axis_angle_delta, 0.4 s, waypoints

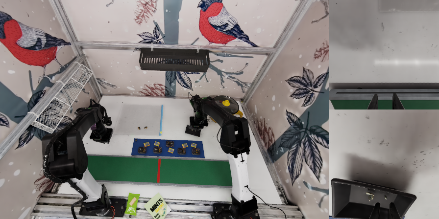R 430 -162 39, 0 0 -100, 0 -100 0, 10. L 297 364 78, -1 0 -100, 0 -100 0, 19. Camera -82 29 809, 66 2 -75, 4 -100 1

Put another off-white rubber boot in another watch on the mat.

right position: 0.1 -0.2 -1.4; rotation: 0.30 -0.29 -0.91 0.2; gripper: 1.0
left rotation: -0.76 0.15 0.63 0.1; gripper: 2.0
